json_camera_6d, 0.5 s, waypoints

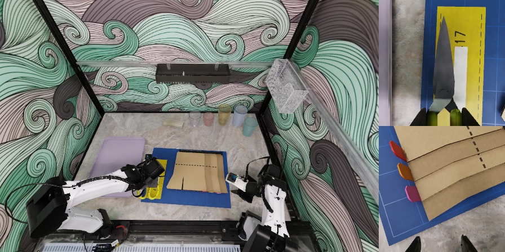R 215 290 800, -50 23 84, 42 -78 46, 41. L -197 263 846, -3 23 97, 100 4 2, 34. Camera 887, 0 -65 -76
{"right": {"position": [0.215, 0.290, 0.800], "rotation": [-0.760, -0.579, -0.296, 0.418, -0.784, 0.460], "gripper": 0.041}, "left": {"position": [-0.197, 0.263, 0.846], "rotation": [0.034, -0.972, 0.232, 0.999, 0.041, 0.023], "gripper": 0.034}}

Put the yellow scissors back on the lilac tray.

{"right": {"position": [0.214, 0.290, 0.800], "rotation": [-0.759, -0.579, -0.297, 0.418, -0.784, 0.460], "gripper": 0.042}, "left": {"position": [-0.361, 0.207, 0.883], "rotation": [0.057, -0.960, 0.274, 0.998, 0.049, -0.037], "gripper": 0.020}}
